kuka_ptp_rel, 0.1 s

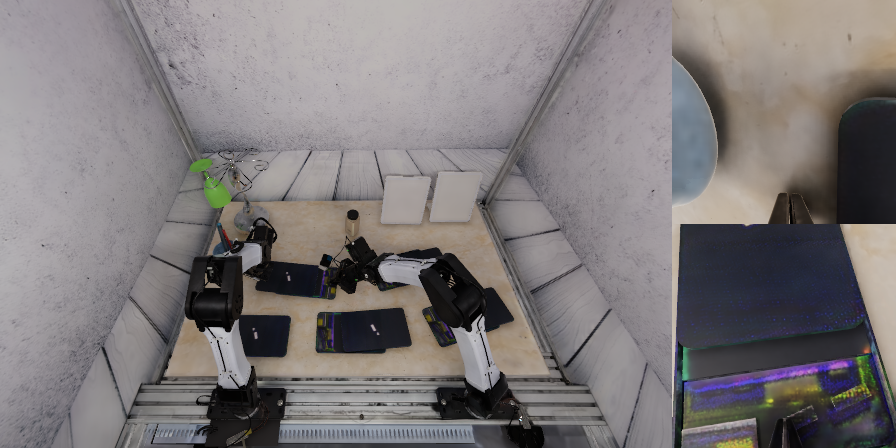R joints 39 126 80 -9 -26 -29, 360 76 20, 14 66 -74, 97 -23 -1, 0. L joints -2 113 68 -32 -23 13, 394 362 15, 23 39 -89, -15 -89 -43, 0. Camera -125 54 891, 65 1 -76, 0 -100 -1

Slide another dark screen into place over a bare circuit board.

L: PTP_REL {A1 0.39, A2 0.03, A3 0.80, A4 -1.22, A5 2.60, A6 -0.20}
